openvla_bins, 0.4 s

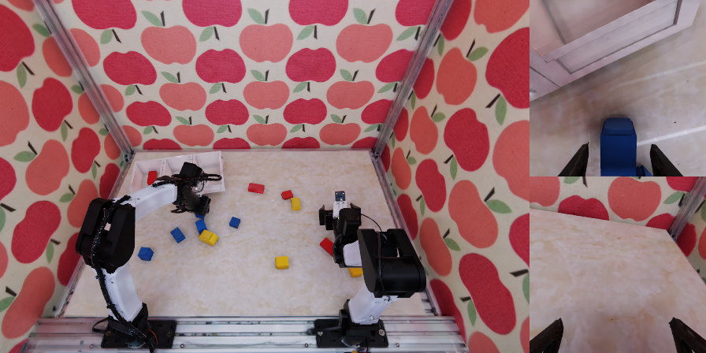R 266 112 947, 12 -48 87, 98 -8 -18, 94. L -246 120 986, 9 36 93, 96 21 -17, 57. Camera 873, -1 -64 -77

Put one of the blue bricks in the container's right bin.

128 128 128 128 128 128 255 128 128 128 128 128 128 157
